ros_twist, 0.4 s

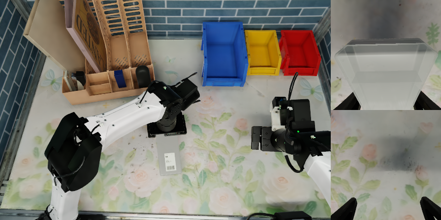R 260 -288 108, 43 -1 -90, -1 -100 0, 88. L 290 25 61, 7 4 -100, 14 -99 -3, 69. Camera -26 -11 837, 45 5 -89, 3 -100 -4

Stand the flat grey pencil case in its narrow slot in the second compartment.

right_twist: {linear: {x: 0.000, y: 0.000, z: 0.000}, angular: {x: 0.00, y: 0.00, z: 0.00}}
right_gripper: {position: 0.088}
left_twist: {linear: {x: 0.050, y: 0.104, z: 0.139}, angular: {x: 0.11, y: -0.75, z: 0.00}}
left_gripper: {position: 0.062}
